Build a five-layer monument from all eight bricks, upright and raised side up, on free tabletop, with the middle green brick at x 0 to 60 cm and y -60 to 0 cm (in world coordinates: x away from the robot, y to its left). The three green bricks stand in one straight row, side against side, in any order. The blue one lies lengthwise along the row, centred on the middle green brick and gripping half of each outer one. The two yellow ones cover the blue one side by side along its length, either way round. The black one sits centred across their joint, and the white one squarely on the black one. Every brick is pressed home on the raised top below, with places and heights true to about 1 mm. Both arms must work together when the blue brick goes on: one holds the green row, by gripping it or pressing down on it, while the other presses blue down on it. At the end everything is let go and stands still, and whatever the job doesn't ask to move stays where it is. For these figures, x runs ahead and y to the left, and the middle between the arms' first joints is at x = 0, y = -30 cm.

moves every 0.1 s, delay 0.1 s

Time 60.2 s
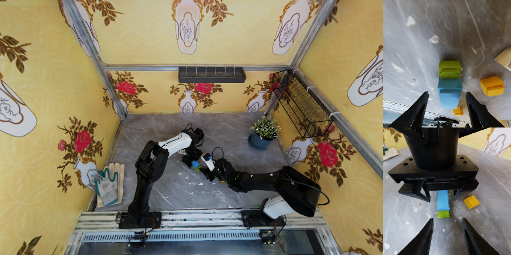C550 R515705350441556558570499572053 L502713357515598489565499576068

R527475503489510490500 L504479506
R531471506489511491500 L503476505
R534473505488512491500 L502474503
R529475506490510493500 L502476503
R530473505490511494500 L505475501502502500500
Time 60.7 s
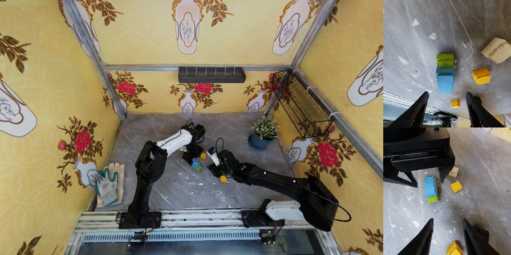C550 R527699349460575552578498563053 L504706358515598489565498576068

R534475504489511494500 L507476497501505500500
R527476505492509496500 L508478497502506500500
R528475505492509497500 L514485494502511501496
R531477504490509496500 L519493490502516502500
R525477507492508498500 L517496492502515502500
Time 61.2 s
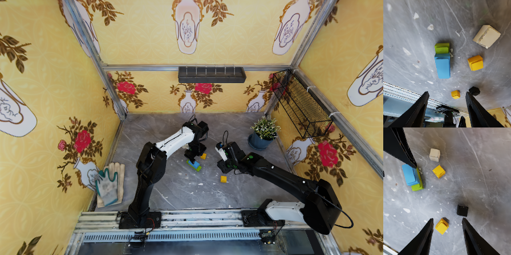C550 R542696349478588542586497552053 L508699356515598489570498572066

R527480507491508498500 L520500491503517503500
R529486504488508496500 L522502491504519503500
R524488505491506497500 L518501495504515502500
R526489506490507497500 L523503492505518502495
R529491506488507497500 L526504491505519503495
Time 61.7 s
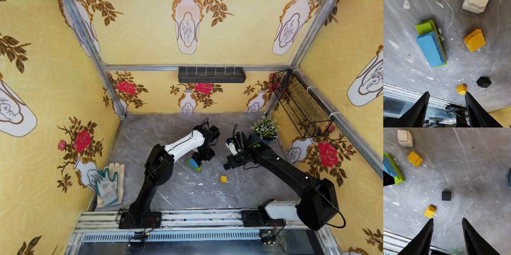C550 R557693349492596526592497538053 L518700349509599487584499554062

R522490508491506499500 L521502496505516502500
R523493508490506499500 L523505493505518502500
R524495506488507498500 L524506491505519502500
R524501508486508498500 L531508490506522502500
R523506508486509498500 L535511488506524502500
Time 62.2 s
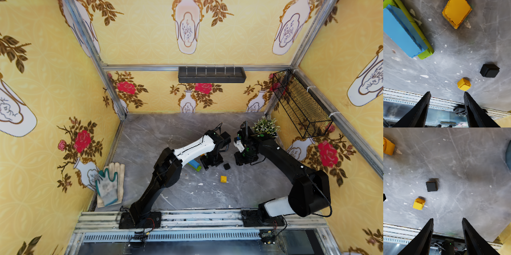C550 R569694349500600508596498527053 L528702344505599489594499535060

R512503506492505500500 L533513486506525502500
R503497507 L528512490506523502500
R497491509503500502500 L518508496506518501500
R495490512505499503500 L510503503505511501500
R495491513506499503500 L502499507504506500500
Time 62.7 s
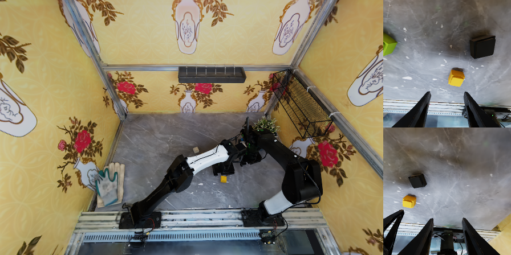C550 R574697348503600494598498521053 L540708335500600492600500506060

R496493512505499503500 L501498510504503500500
R497496508504500502500 L500498509503502500500
R498497507503500501500 L500498509503501499500
R499498505 L501499509503501499500
R500499504 L501500508
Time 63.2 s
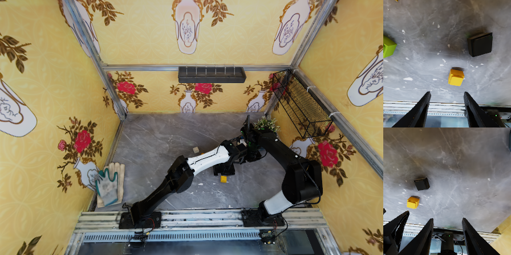C550 R573696350501600497598499521053 L540707336500600493600501504060

L501500507
L502499506
L502499504
L502500502
L502500500
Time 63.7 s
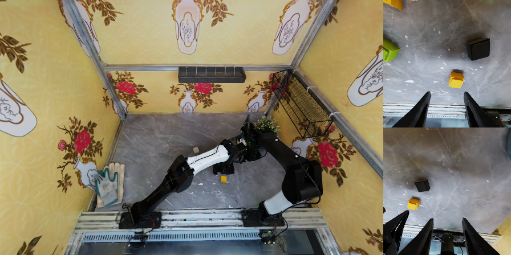C550 R573695351501600498598499521053 L540707337500600495600500504060

hold
hold
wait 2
R510499496500504500500
R520498492500508500500
R532496487500512500500
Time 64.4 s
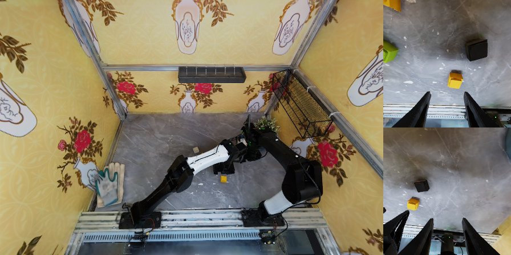C550 R574695351501600498598499519053 L540707338501600496600500504060

R538495481499515500500
R528497483498510500500
R526499481497511500500
R525501480496510500500
R520502481496509500500
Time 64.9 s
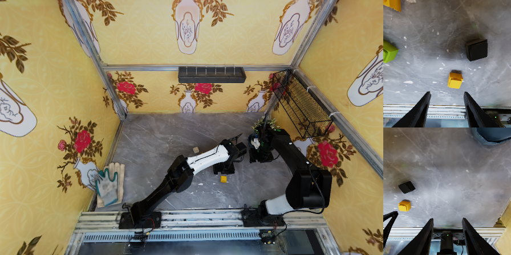C550 R589693348501600501600499499053 L540707338501600496600500504060

R519506483497510500500 L504503496500504501500
R514510485497509500500 L508505494501507501500
R511511486497507500500 L508506495501508501500
R506507492499505500500 L508508493501510501500
R501503496 L507508494501510501500
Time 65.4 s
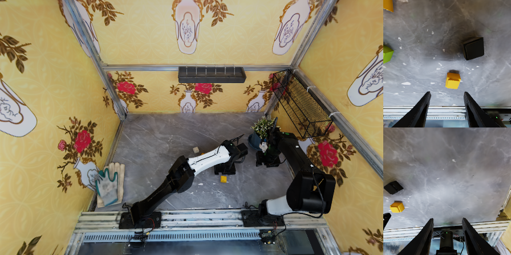C550 R595695344500600498599500488053 L542709336500600496600500498060

R499502497 L508508496502510501500
R499502496 L508508497502510501500
R499502496 L507506499502507500500
R499502496 L505506499502506500500
R499502497 L504507500502504500500
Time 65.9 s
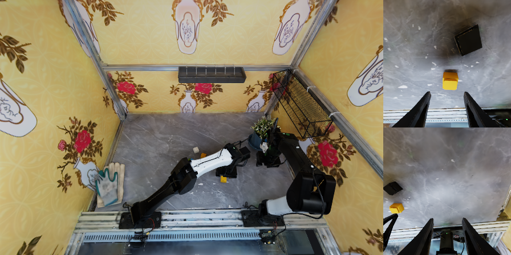C550 R595695344500600499599500487053 L544711335499600496599500490060

R500501498 L503510501502504500500
L502510500501504501500
L501508499501503501500
L501505500
L501505500
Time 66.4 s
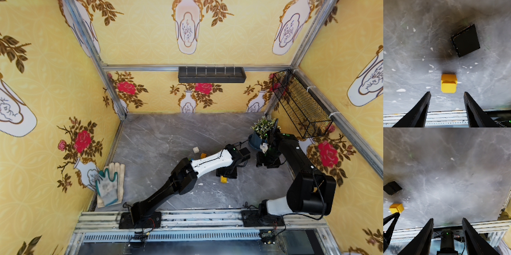C550 R595695343500600498599500486053 L545712335500600497599500487060

L500505499
L500504499
L500504499
L500503500
L500502500
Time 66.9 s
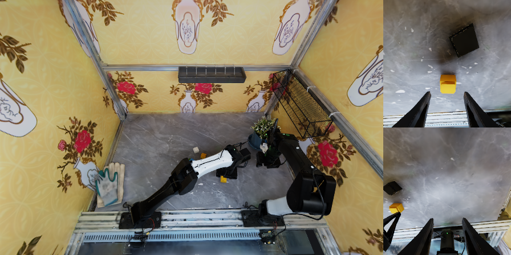C550 R595695343500600498599500486053 L545713335500600498599500486060

L500502500
hold
hold
hold
hold
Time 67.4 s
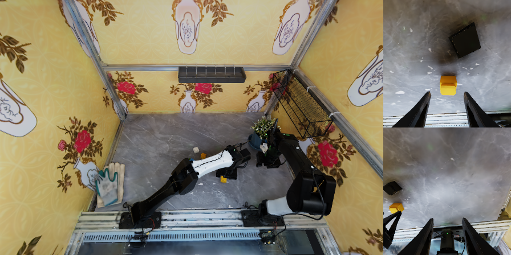C550 R595695343500600498599500486053 L545713335499600498599501486060

hold
L501504500
L501509500499500499500
L501514499
L501517499
L502513500
L504510500500500497500
L503507500
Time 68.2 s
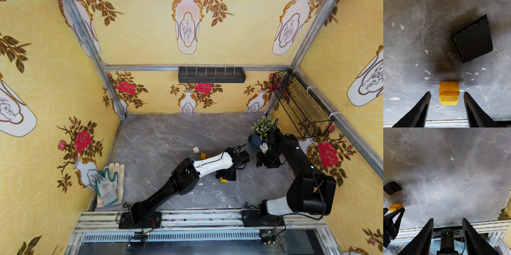C550 R595695343500600498599500486053 L545719335498600498599501486060

L503502500
L504497500500500497488
L503497500500500498488
L502497499499500498488
L501497499499500498493
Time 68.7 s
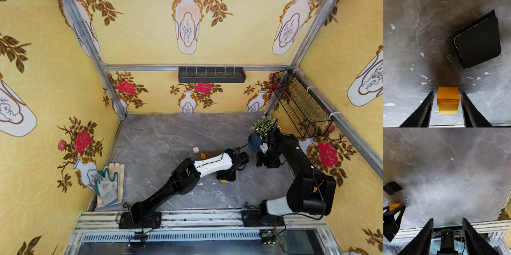C550 R595695343500600498599500486053 L545721335499600498599501486046

L501497499499500498491
L501497499499500499494
L500496499500500499460
L500496499500500499463
L497487500500498499470
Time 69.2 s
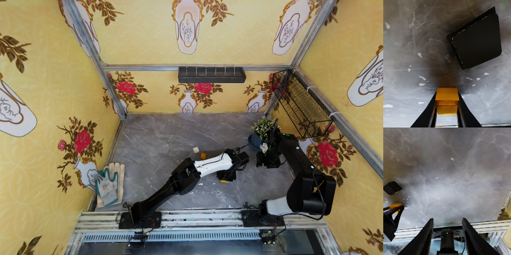C550 R595695343500600498599500486053 L545721335500600497599500485031

L495479501500497499470
L486473505500489499470
L478470507500481499490
L469471512500475499490
L465475517501471499490
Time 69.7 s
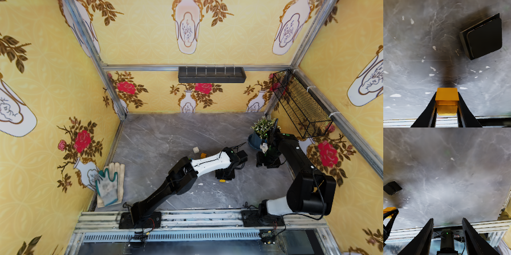C550 R595695343500600498599500486053 L540715335500600497600500496031

L464480519501470499490
L466483520502470498490
L467485520503470498490
L467485521503470498490
L468486522503470498490
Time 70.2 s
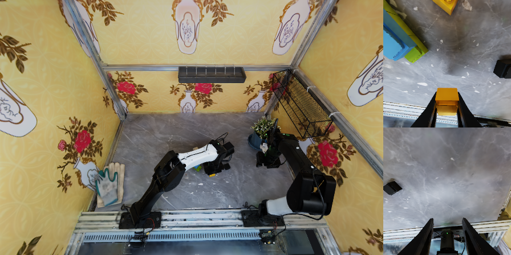C550 R595695343500600498599500486053 L525710340500600496596501528031

L468487522503470498490
L468490522503471498490
L471492520503473499490
L479493517503478499490
L484495515504481499490
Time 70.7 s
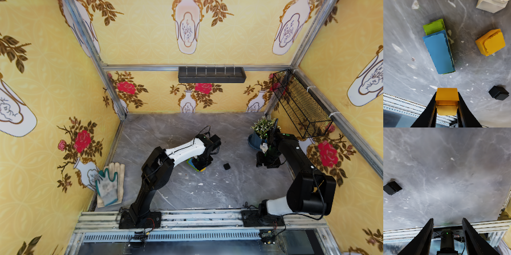C550 R595695343500600498599500486053 L512706347502600497580500560031

L486498513503483500490
L486498513503485500490
L488497514503486500490
L489497512503488500490
L492498512504491500490
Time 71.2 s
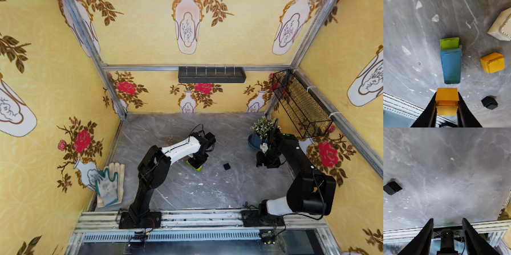C550 R595695343500600498599500486053 L508707350502600498570500571031

L493500512503494500490
L494501512503495500490
L494501512503496501490
L495501509503497501490
L495501507502497501490
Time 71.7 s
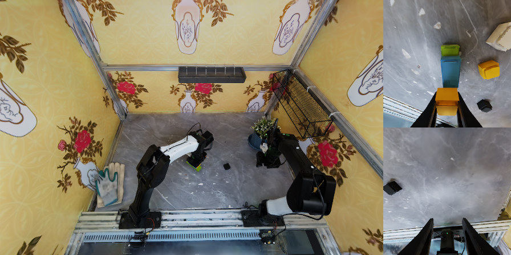C550 R595695343500600498599500486053 L506708352503600499567499574031

L496501506502497501490
L496500506502497502490
L496500506502497502490
L496499505502497502490
L496499505
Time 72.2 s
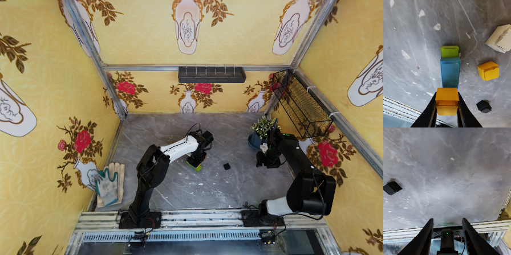C550 R595695343500600498599500486053 L506708353503600500566498575031

L498499504
L499500503
hold
hold
hold
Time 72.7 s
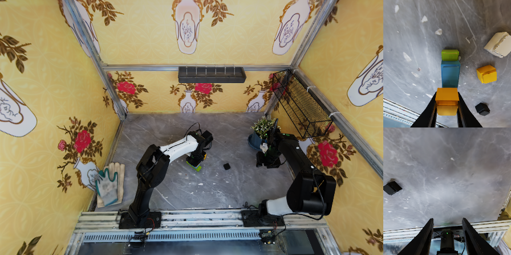C550 R595695343500600498599500486053 L505708354502600501565498576031

L501502501500501499490
L501504502
L501506503501501498490
L501507503
L501507501
L500506499
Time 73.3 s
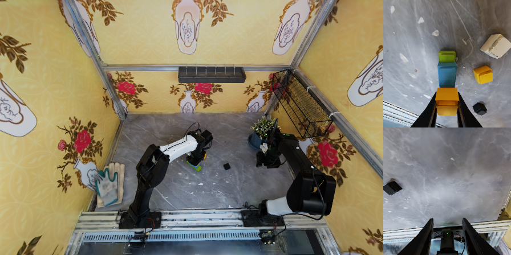C550 R595695343500600498599500486053 L506708355504600503564495577031

L500505498
L499505498
L499506497
L498506497
L499505497
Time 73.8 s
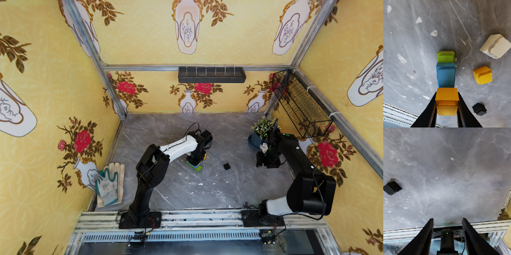C550 R595695343500600498599500486053 L505709355503600503564496576031

L500503499
L501503499
L501504499
L501503499
hold
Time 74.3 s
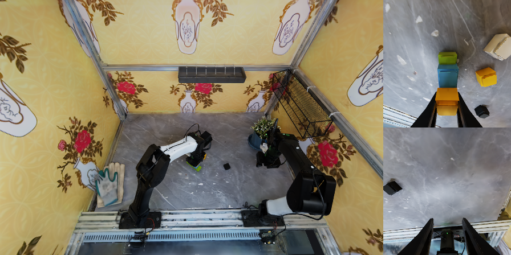C550 R595695343500600498599500486053 L505710355503600503565496576031

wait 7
L501501500
L502502501
L503502502
L503502503
L504501504
L504501504
L504502505
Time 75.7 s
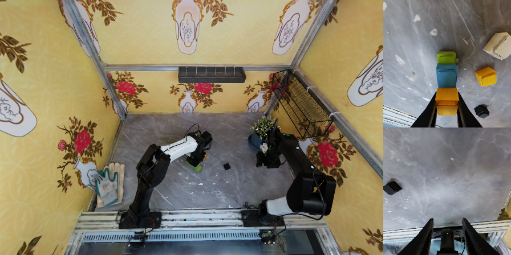C550 R595695343500600498599500486053 L506710355504600502565496576031

L504502505
L504502505
L504502504
L503502504
L503502504
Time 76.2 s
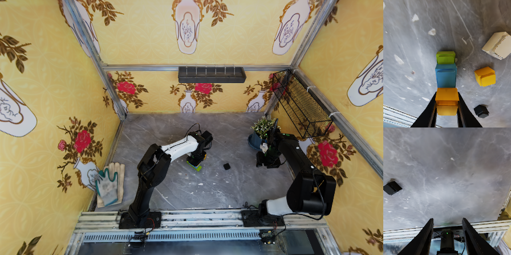C550 R595695343500600498599500486053 L506710355504600502565496576031

L502505503
L501508502
L501508501
L500511500499500501490
L499513500
L499513500
L499515499498499502490
L498517499498499503490
L498517499497499503490
L498517499497500503490
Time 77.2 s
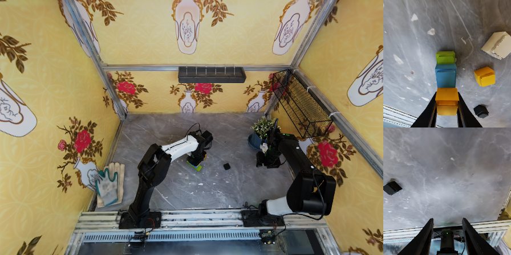C550 R595695343500600498599500486053 L506710356503600502565497576031

L498517498497500503490
L498517498497499503490
L498517498498499503490
L497517498498500503490
L497517498498500502490
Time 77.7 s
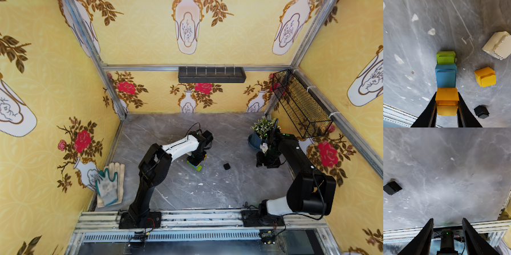C550 R595695343500600498599500486053 L506710356503600501565498576031

L497517498498500502490
L497517498498499502490
L498517498498499503490
L498517498498499503490
L497517498498500503490
L497517498498500503490
L497517498498500502490
L497517498498499502490
L498517498498499503490
L498517498498500503490
L498517498498500503490
L498517498498499503490
L499508499498499503490
L500499500498499502490
L500496500
L500494500
L500490500
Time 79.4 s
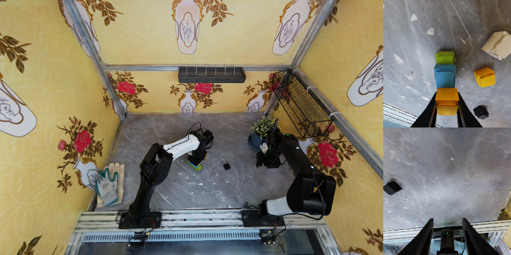C550 R595695343500600498599500486053 L507710356502600500565499576031

L499486499
L498480498
L497477497
L496481496
L496486496
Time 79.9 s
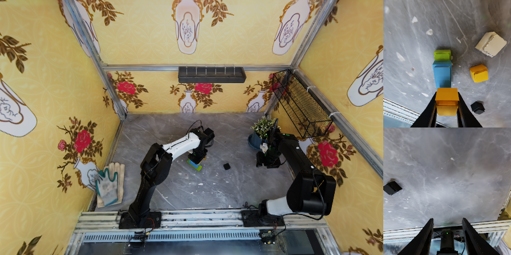C550 R595695343500600498599500486053 L508707357502600500565498576031

L495490495
L496491496
L497491497
L498491498
L498491498
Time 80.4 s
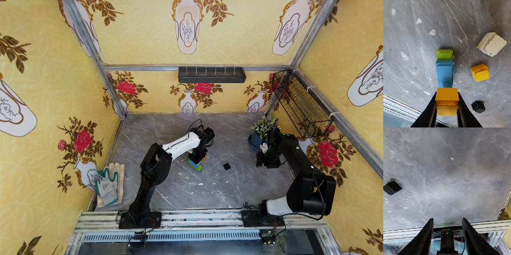C550 R595695343500600498599500486053 L507706356501600499565500576031

L499492499
L500493500
L500494500
L501494501
L500496501
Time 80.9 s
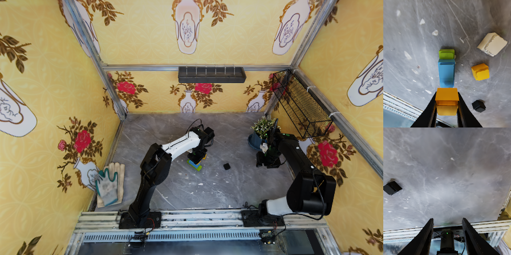C550 R595695343500600498599500486053 L507704356501600498565501576031

L500498501
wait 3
L501503496
L502506492
L502508489501500499490
L503510487
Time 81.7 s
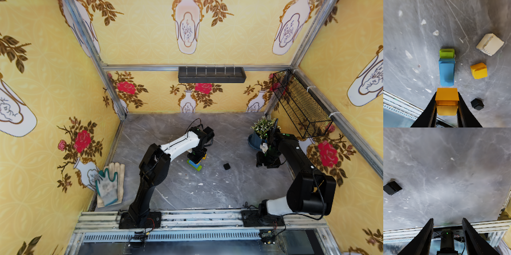C550 R595695343500600498599500486053 L506704355501600499564500577031

L505508490
L506508497
L504509501
L501511502
L500512503
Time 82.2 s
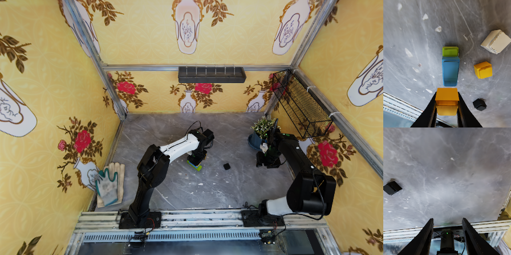C550 R595695343500600498599500486053 L507705354502600500564499577031

L499513503
L498513504
L498513502
L499513500
L499512499
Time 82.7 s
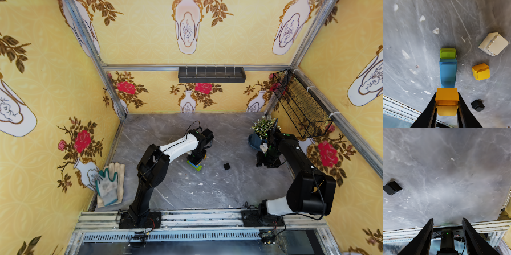C550 R595695343500600498599500486053 L507706355503600501563497578031

L499512499
L499512499
L499511499
L500510499
L500508499
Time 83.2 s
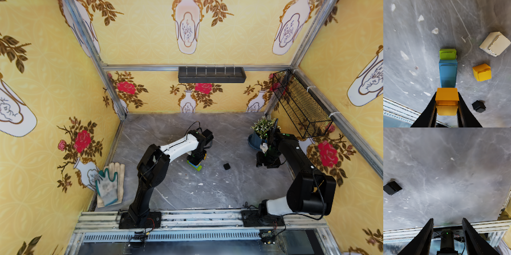C550 R595695343500600498599500486053 L506707355503600501564497577031

L500505499
hold
hold
hold
L500501500501499499490
L500502501
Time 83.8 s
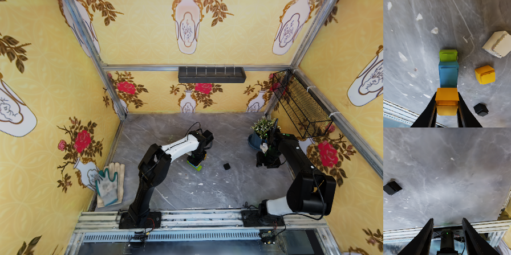C550 R595695343500600498599500486053 L506709355502600500564498576031

L500501502502498499490
L501498504503498498490
L500498503503498498490
L500497503503498498490
L500498503502498498490
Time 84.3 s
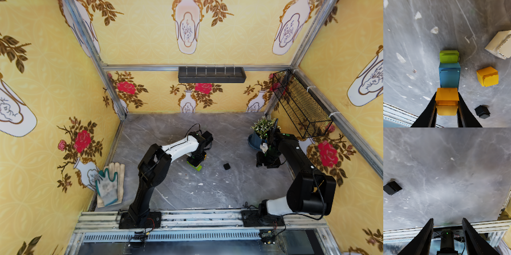C550 R595695343500600498599500486053 L506710355503600501564498576031

L500499503
L500500503
L500501503
L500501503
L500501503
L500501503
L500501503
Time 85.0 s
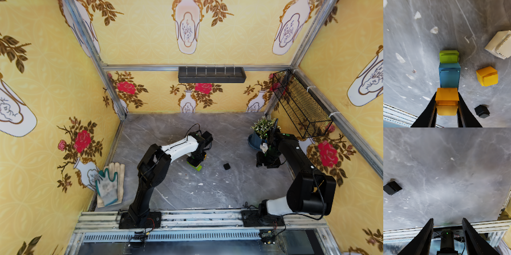C550 R595695343500600498599500486053 L506710355503600501564497576031

L500501502
L500501502
L499501502
L499501501
hold
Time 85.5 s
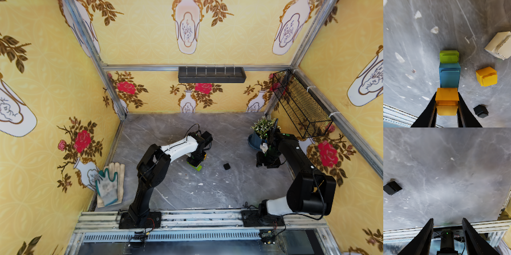C550 R595695343500600498599500486053 L506710355504600501563496577031

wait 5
L500500501
L500499500
L500496500
L500494500
L501490501
L501487501
L501484502
L502482501
L502483500
L501485498
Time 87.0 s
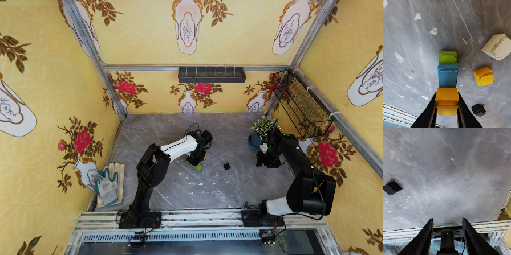C550 R595695343500600498599500486053 L506709356505600502562495578031

L500487497
L501487498
L501487498
L501488498
L501490498
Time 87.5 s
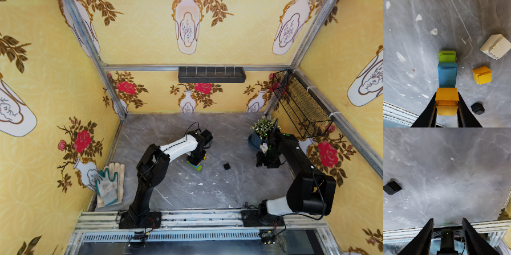C550 R595695343500600498599500486053 L506708356505600502562495578031

L500493497
L500495498
L501496499
L501497500
L501497501
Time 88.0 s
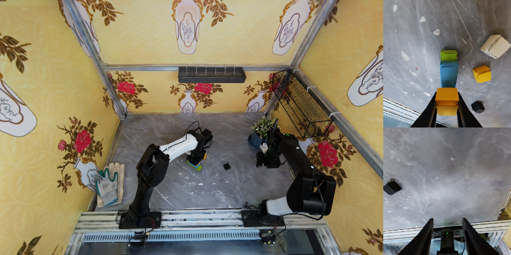C550 R595695343500600498599500486053 L506707355504600501562497578031

L501497501
L501497501
L501497501
L501498501
hold
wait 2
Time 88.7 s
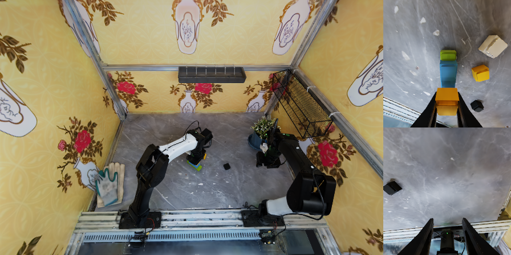C550 R595695343500600498599500486053 L506706355504600502562496578031

L503501496500500501490
L505501493499501501490
L506501492
L503503496
L499506500498499501490
L498507501
L498509502
